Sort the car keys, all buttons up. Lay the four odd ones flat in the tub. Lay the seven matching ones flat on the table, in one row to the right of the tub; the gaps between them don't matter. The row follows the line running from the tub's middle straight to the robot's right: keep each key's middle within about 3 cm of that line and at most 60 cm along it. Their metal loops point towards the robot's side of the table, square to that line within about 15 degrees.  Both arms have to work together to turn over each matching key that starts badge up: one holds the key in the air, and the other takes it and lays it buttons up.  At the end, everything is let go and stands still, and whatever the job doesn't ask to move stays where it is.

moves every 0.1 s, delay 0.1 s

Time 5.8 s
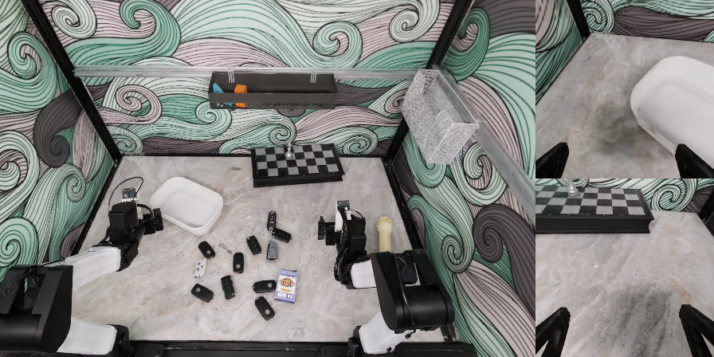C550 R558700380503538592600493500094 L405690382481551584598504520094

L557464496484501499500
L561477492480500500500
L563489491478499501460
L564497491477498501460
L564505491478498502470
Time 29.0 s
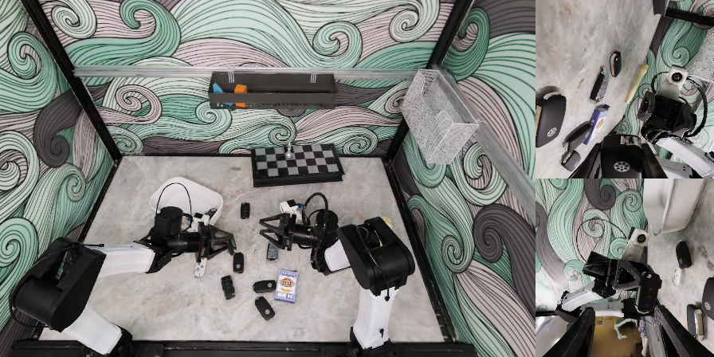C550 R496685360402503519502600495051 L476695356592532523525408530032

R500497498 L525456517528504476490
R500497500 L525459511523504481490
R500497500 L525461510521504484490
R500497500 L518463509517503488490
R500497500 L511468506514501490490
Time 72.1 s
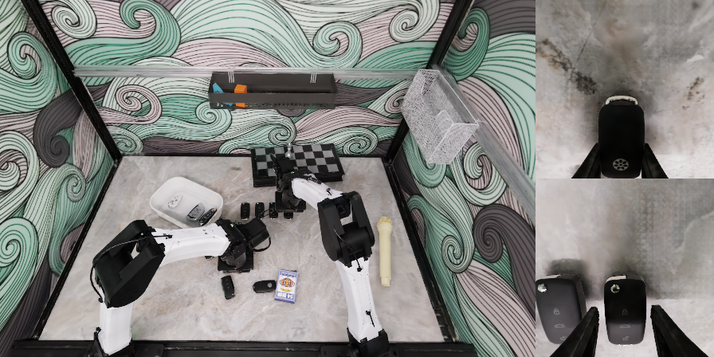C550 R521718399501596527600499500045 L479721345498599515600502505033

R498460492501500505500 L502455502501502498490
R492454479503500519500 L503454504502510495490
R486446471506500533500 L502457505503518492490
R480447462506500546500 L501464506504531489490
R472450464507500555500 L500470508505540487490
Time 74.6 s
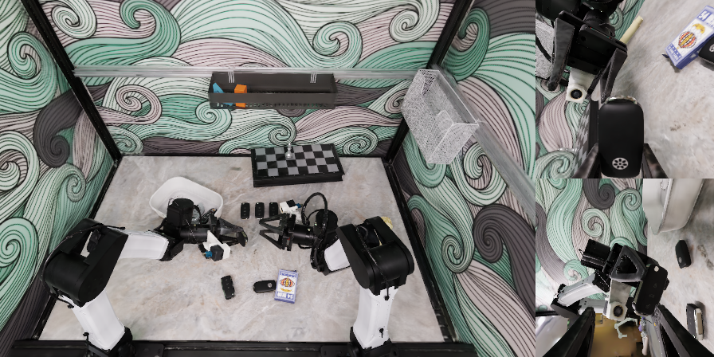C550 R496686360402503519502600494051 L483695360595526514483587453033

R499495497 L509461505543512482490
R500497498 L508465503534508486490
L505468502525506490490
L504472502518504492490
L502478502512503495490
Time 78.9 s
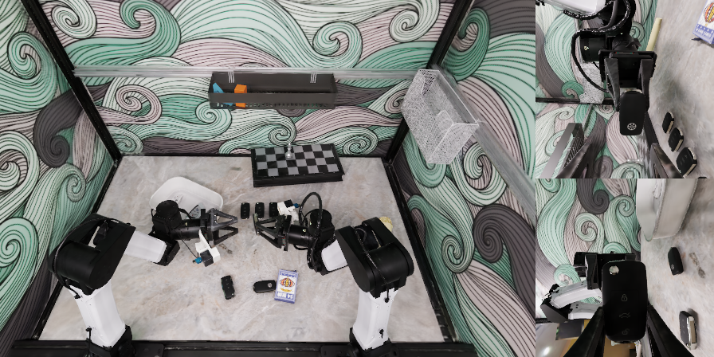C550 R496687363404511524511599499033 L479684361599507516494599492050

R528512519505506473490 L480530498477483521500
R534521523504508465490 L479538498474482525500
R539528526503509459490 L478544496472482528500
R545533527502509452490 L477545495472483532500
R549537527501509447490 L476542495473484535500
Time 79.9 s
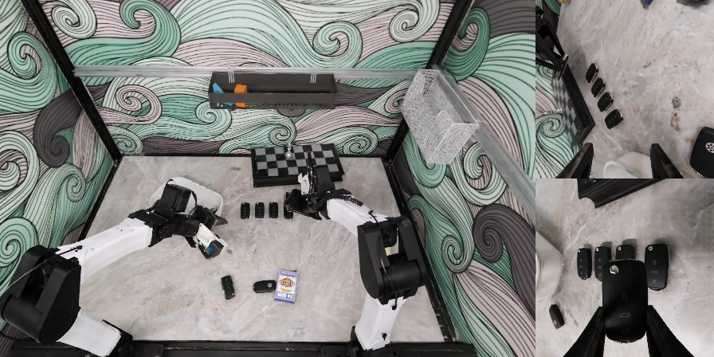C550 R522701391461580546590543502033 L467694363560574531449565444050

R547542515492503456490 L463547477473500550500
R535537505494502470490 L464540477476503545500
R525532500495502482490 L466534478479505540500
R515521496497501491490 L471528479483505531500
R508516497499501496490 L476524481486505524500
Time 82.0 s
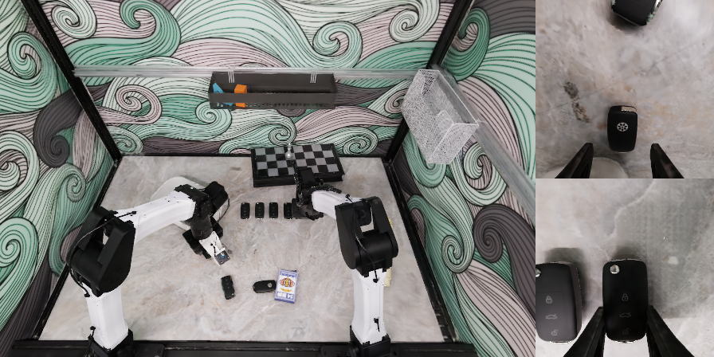C550 R535720396501592539600499499039 L454712357498600499424498435050

R499488501 L501530499
R499478502 L502525500
R499467503 L503517502
R494458501504501505500 L503510503503500498500
R490452497507501509500 L502507502
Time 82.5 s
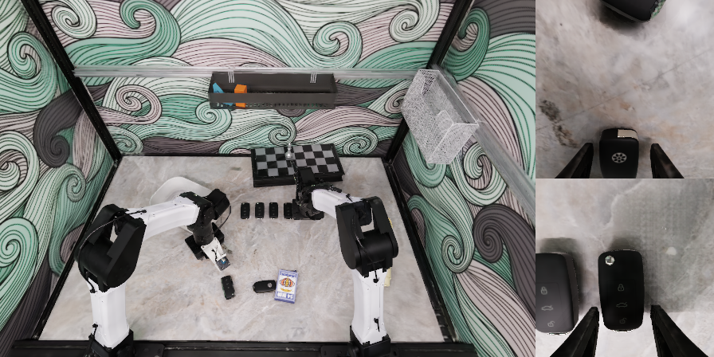C550 R535718394502593536600498499045 L454720356497600499423497436050

R483452489509502519500 L500506500
R478458480510503527500 L500505499
R472465474509503535500 L500504499
R466466476511502540500 L500504499
R463463480511502544507 L500502499
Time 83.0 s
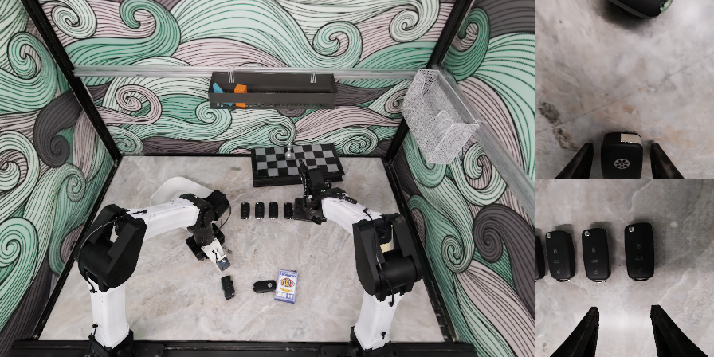C550 R531707385484589542598520495045 L454721356498600499423498436050

R461461482512502546507
R460458484511500548500 L501500500500500500460
R459457483510499549500 L501499500500500500460
R460455483509497548500 L500497500500500500469
R460453482509496548500 L500496501500500500468
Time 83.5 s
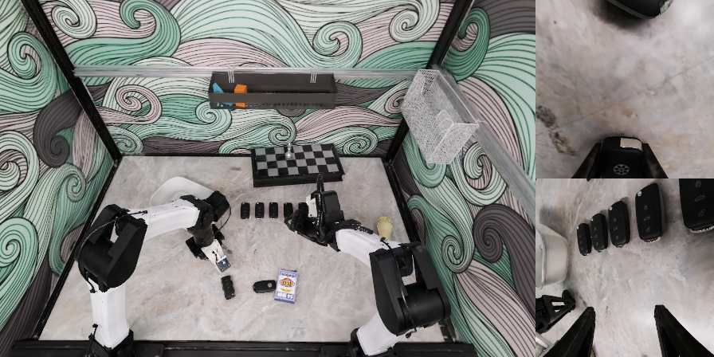C550 R519702371443566549571569490051 L454721356498600500423498437033

R461452484508494545500 L500488501500500500468
R462451484508493543500 L500479501
R464451485509492539500 L501466501500499499490
R465455482508491536500 L502454502
R469460483507491532500 L505454501501491493490
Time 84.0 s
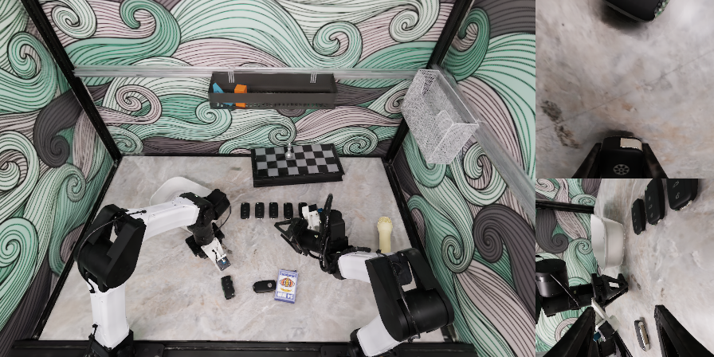C550 R509696364421537549536593490051 L454718356498600499423498437033

R472461484507491529500 L507460500499483489490
R474462486508492525500 L509468498496471482490
R476464486508493522500 L513472500493463477490
R478467488509494516500 L516472502490456472490
R482472491508496512500 L520472503488454469490
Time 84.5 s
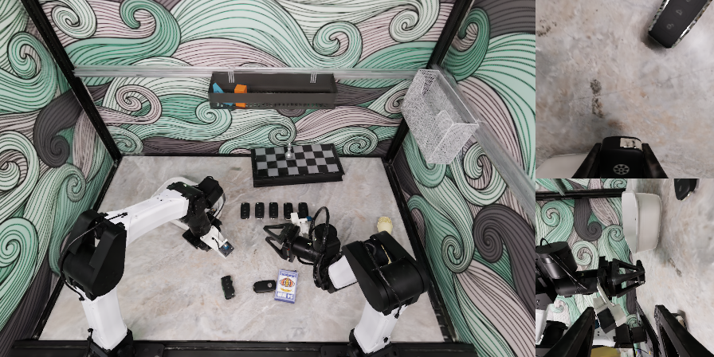C550 R499691358411514543510599489051 L457707357513599499441507420033

R489476495508498508500 L524474502484453468490
R494483498507499505500 L526475504481454466490
R498487500506500503500 L527474506478455466490
R498490500505500503500 L527473507476456465490
R498490499505499502500 L528471508473458465490
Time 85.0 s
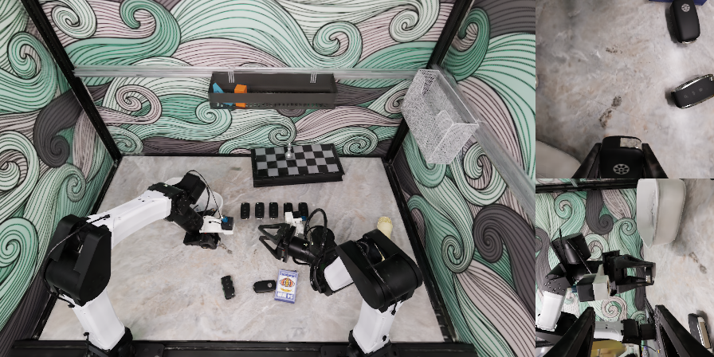C550 R496687357409506541504600492051 L463702357546589496496497400033

R498491499505499502500 L528469509471460464490
R498492499504499502500 L528467511468463464490
R498494499504499501500 L528465511466466463490
R499497499 L527464512464470463490
L526464512463473463490
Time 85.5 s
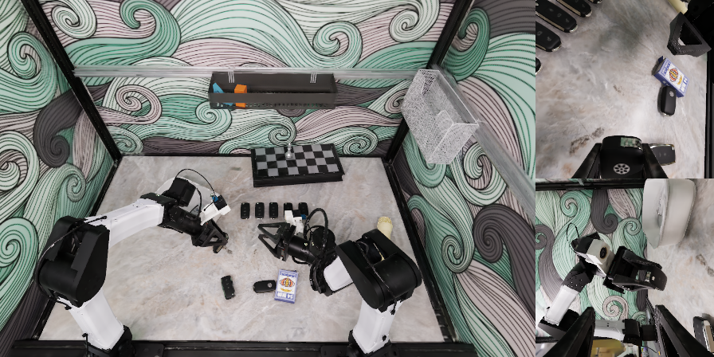C550 R495685357409503541501600497051 L471698357578562496537449422033

L525463513464477465490
L523463513465481467490
L521464513468486469490
L520466513471490470490
L518470512473493473490
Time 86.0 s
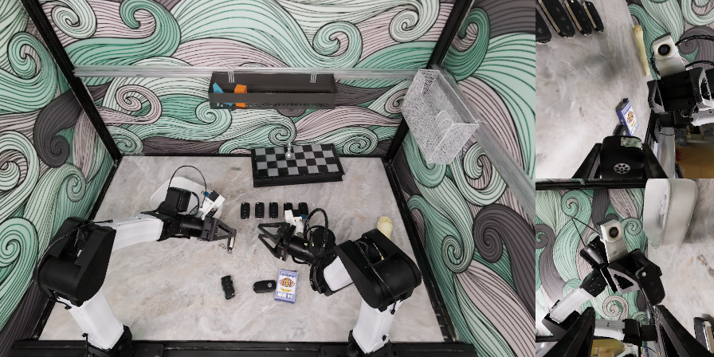C550 R495685357409503541501600497051 L478693359594534499531413463033

L518471511475495475490
L518469509479498477490
L517468507484499479490
L516470505490500483490
L515472503494500487490
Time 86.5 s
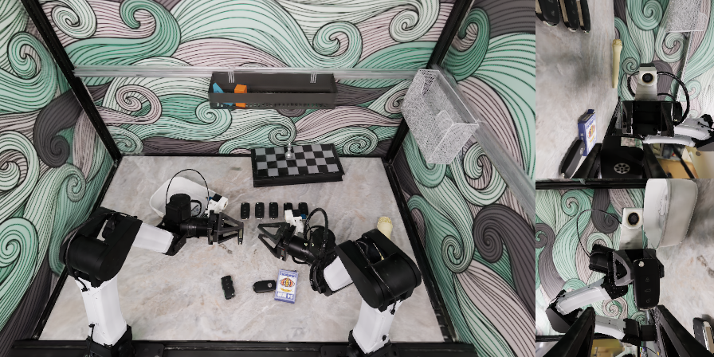C550 R495685357409503541502600498051 L484691362599511501511401499033

L510476502499500490490
L505481503502500493490
L501485505504499495490
L500489506504498497490
L500490505504499497490
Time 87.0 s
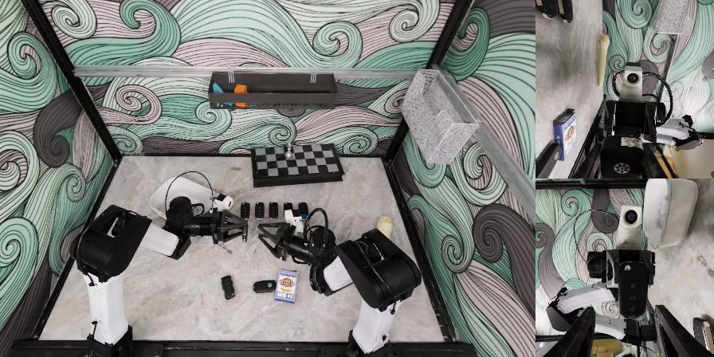C550 R495685357409503541502600498051 L487686362600503499503400506033

L500491505505499497490
L500492505505499498490
L500494505504499498490
L500496504
L500498503
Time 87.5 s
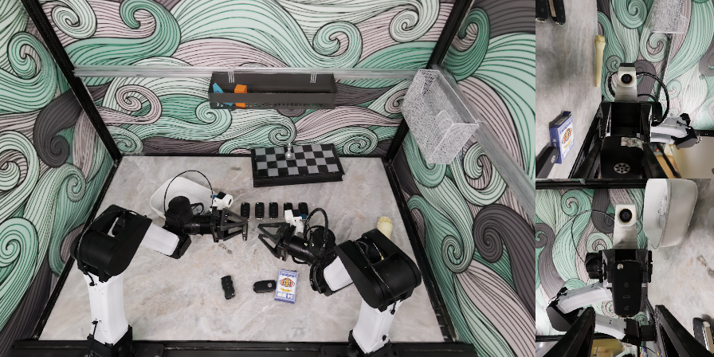C550 R495685357409503541502600498051 L487684362600501499501400503033

hold
hold
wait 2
R491499500
R483498499500501499500
R476498499
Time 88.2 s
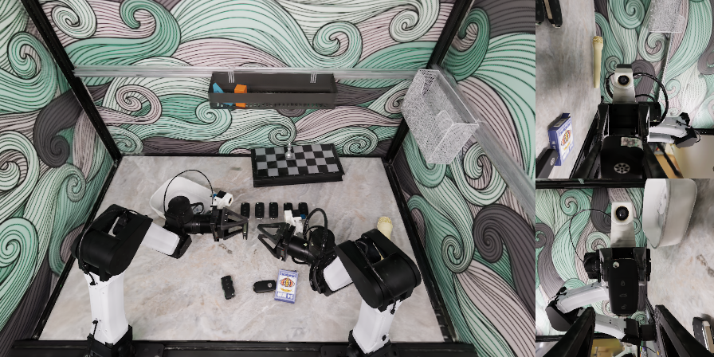C550 R494685356409503541502600497051 L487684362600500499500400502033

R476498501
R483498504
R489500505501503500500
R495501505
R497500504
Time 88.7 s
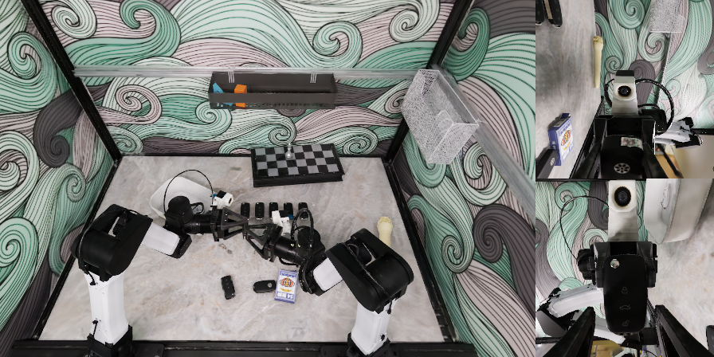C550 R486686356409504540503600496051 L487684362600500499500400502033

R498496502
R498495501
R498495501
R498495501
R499495501
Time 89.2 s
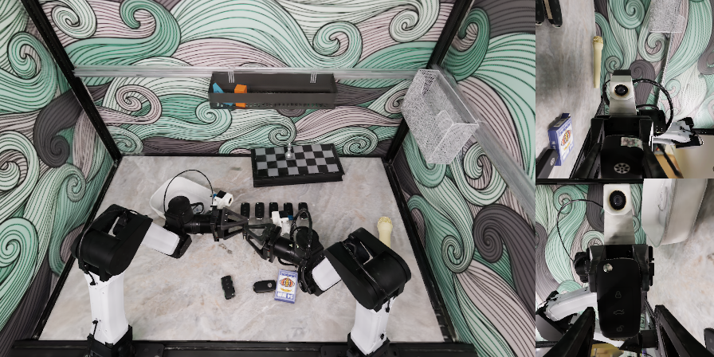C550 R486686356409505541503600496051 L487684362600500499500400502033

R500496501
R500497500501500501460
R500497500501500501460
R500498500500500500467
R500499500500500500468
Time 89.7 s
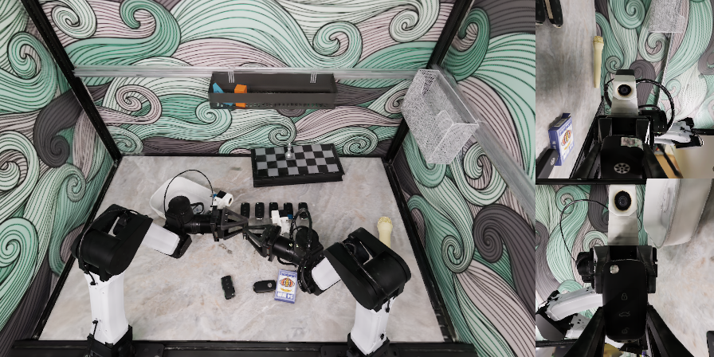C550 R486685356409504541503600498033 L487684362600500499500400502033

R500499500500500500468
hold
L500500500500500500519
L500500500500500500519
R509499500 L493500499500500500517
R518499501 L486500499
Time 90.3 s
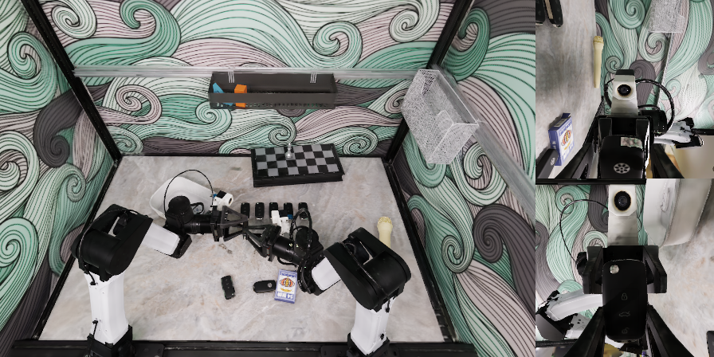C550 R486685356409504541503600497033 L487684363600500499500400502050

R529503506501502494490 L485502496502500503500
R538507511501503488490 L487504491505500505500
R541512516502504479490 L494505483511502510500
R541520518501504472490 L498505479517503513500
R543529522499504464490 L502511475524504519500
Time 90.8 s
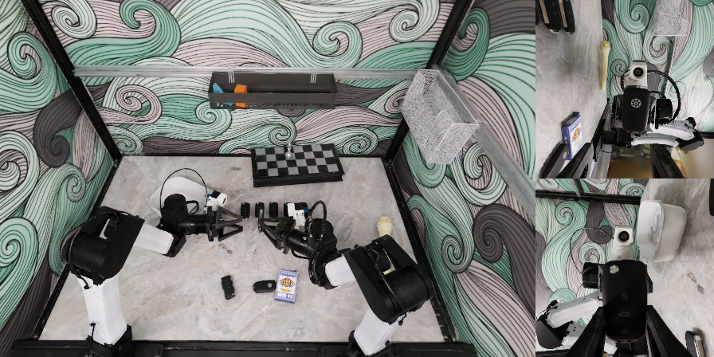C550 R500684364415514550517599502033 L483685362600507502507400495050

R545535525497504458490 L505520471528505525500
R552543527495503451490 L508529467533509532500
R559549528493503445490 L508532467538512537500
R565554528490502441490 L506534466540517540500
R568559528487500438490 L503537465540520542500
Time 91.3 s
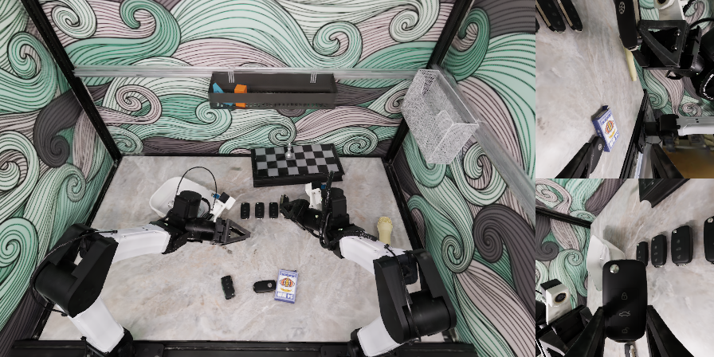C550 R516687380435548559561579503033 L488689353594535500532415459050

R570566525482498437490 L501537465539524543500
R573565523480497437490 L500535467537527544500
R567561517480496445490 L499532468535531543500
R562556513482496454490 L498531471532533543500
R546551502485497469490 L495535473526532541500
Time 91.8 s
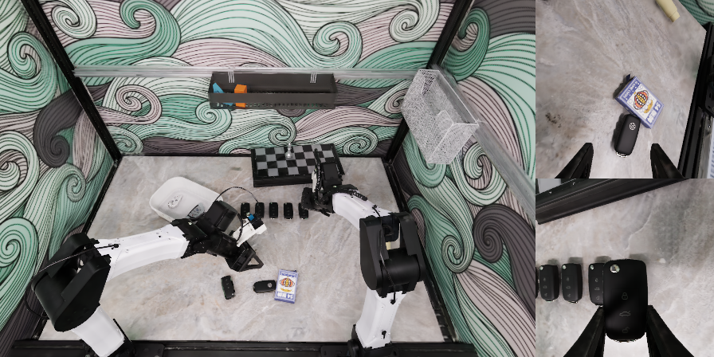C550 R540706397487587548599516498033 L497699338563577500538470413050

R532545496489498481490 L492539474521531540500
R519535492493499490490 L488535479514524533500
R511527494496500495490 L488528485510519525500
R508520494497501498490 L486517492506511516500
R507518494496501499490 L488509496503506510500
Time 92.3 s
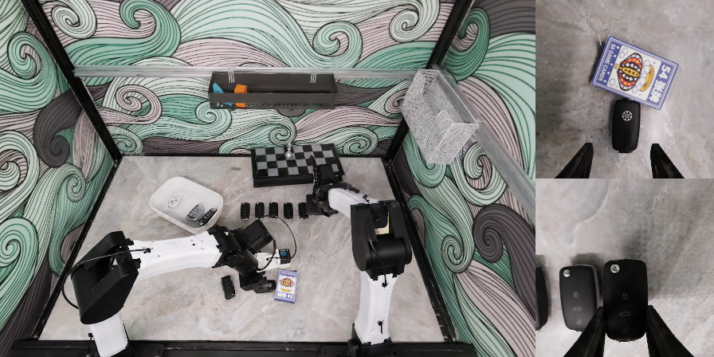C550 R546715398500591542600500500033 L498710331534594502516496401050

R507516493496502499490 L491503497502503506500
R506515493496502499490 L494502497501503504500
R506515493496502499490 L495502496500503503500
R506515492496502499490 L496501496500502503500
R506514492496502500490 L497501496
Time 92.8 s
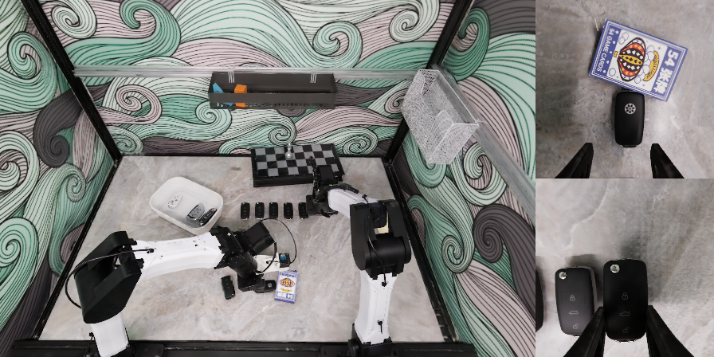C550 R546717397500591541600499501033 L496711331529596503513499401050

R505509494497502500490 L498501497
R502503498
hold
hold
hold
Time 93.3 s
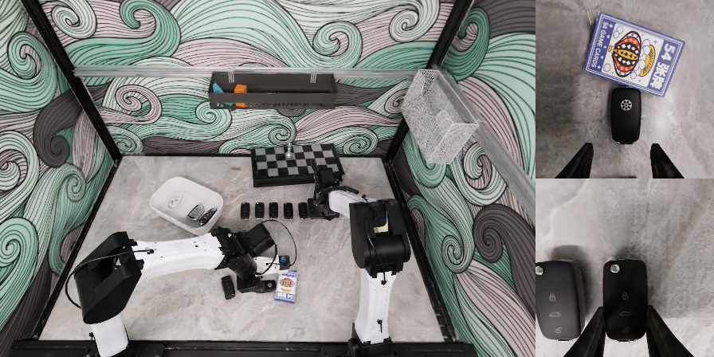C550 R548720396501592539600499499033 L495711330528596503512500401050

R499499500500500500514 L502508499500501499500
R499499500500500500513 L504516498
R499499500500500500512 L503524498
L502530497
L500526498
L502518499
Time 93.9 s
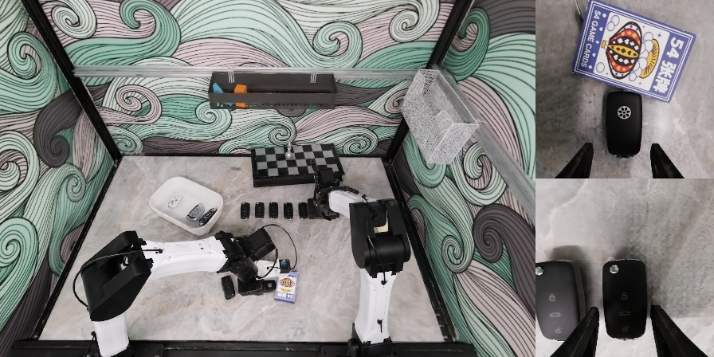C550 R548720396501592539600499499045 L496718329527596502512499401050

L503510500
L502507500
L500507499
L499507498
L498507497
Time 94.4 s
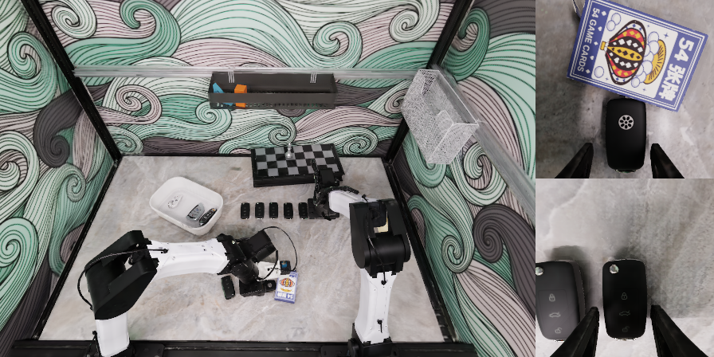C550 R548720396501592539600499499045 L497719330529596503512500401050

L498507497
L498506497
L500503498
R500490500 L501500499499500500460
R500481500 L501499500499500500460
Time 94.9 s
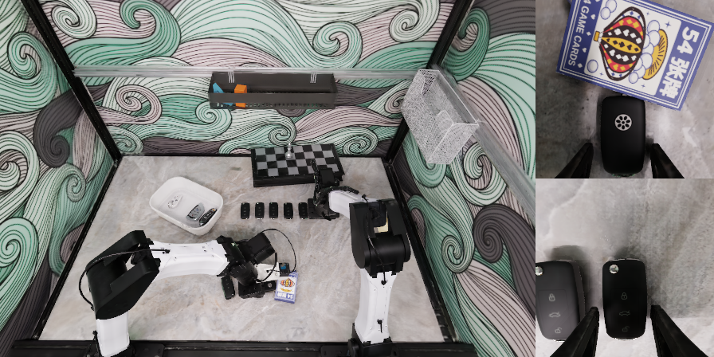C550 R548720396501592539600499499045 L496721329528596503511500401041

R496468498501501503500 L501498500499500500469
R492456496504501505500 L501496500499500500469
R478449486510504518500 L501488500499500500469
R465446477515507530500 L501479500
R452454466517509543500 L501466501
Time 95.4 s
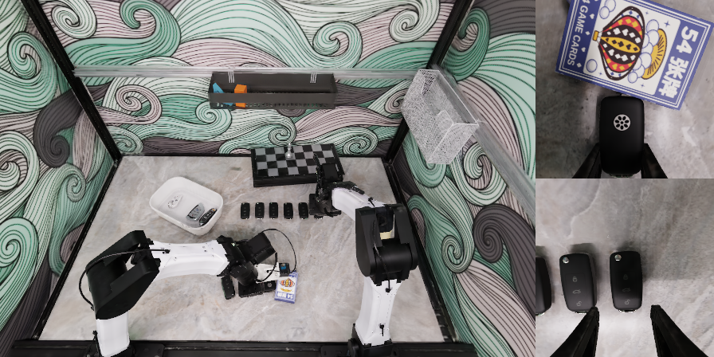C550 R547710393497591542600505495045 L496721329527596502511499401032

R443460466518509552500 L501454502
R437461470517508558507 L497451506498492492490
R434457475517506562507 L493452510497486485490
R433452478516503563500 L489457515492476476490
R434448478515501564500 L487464519487469471490
